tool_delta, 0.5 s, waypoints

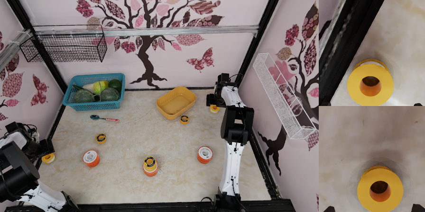R 318 811 686, 4 93 36, 99 1 -13, 77. L -579 808 377, -13 97 21, 87 1 49, 77. Camera 875, -1 76 64, 100 2 0

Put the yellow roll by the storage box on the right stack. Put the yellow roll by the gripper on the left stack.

R502503507499501500499 L501500503499500502499
